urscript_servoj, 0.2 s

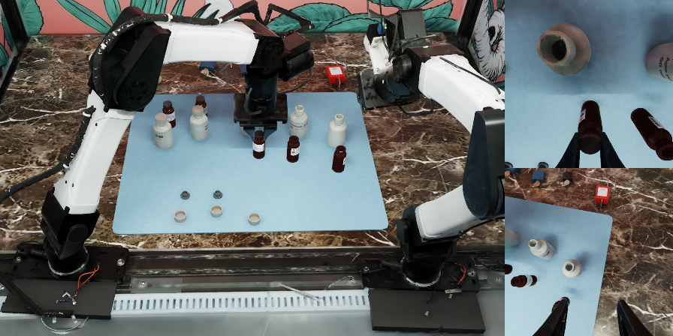R joints 11 61 47 -35 -1 -2, 297 -235 165, 63 17 -76, 25 -97 0, 47. L joints -51 122 100 -62 -9 -54, 285 -20 67, 16 2 -99, 5 -100 -1, 19. Camera -576 -33 862, 69 2 -72, 3 -100 0
servoj([0.1945, 1.0582, 0.8124, -0.6057, -0.0249, -0.0410]) # right
rq_move(124) # right
servoj([-0.8858, 2.1269, 1.7407, -1.0895, -0.1493, -0.9463]) # left
rq_move(203) # left

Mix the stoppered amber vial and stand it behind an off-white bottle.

rq_move(127) # right
servoj([-0.8858, 2.1251, 1.7500, -1.1070, -0.1495, -0.9463]) # left
rq_move(255) # left
